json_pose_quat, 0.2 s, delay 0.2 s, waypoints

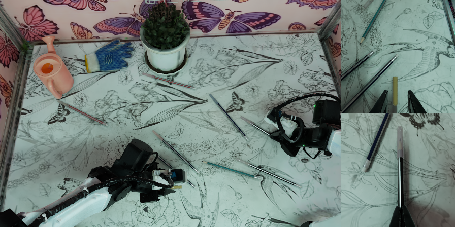R 328 -296 24, 37 45 -81, 77 -63 0, 6. L 178 40 55, -1 -69 -72, -100 1 1, 26. Camera 21 38 893, 42 -1 -91, -5 -100 -1
{"right": {"position": [0.328, -0.296, 0.024], "rotation": [0.129, -0.860, -0.409, -0.277], "gripper": 0.006}, "left": {"position": [0.178, 0.040, 0.055], "rotation": [0.269, 0.654, -0.658, 0.259], "gripper": 0.026}}

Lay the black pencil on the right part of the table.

{"right": {"position": [0.327, -0.296, 0.018], "rotation": [0.134, -0.861, -0.405, -0.276], "gripper": 0.000}, "left": {"position": [0.178, 0.040, 0.054], "rotation": [0.264, 0.653, -0.660, 0.261]}}
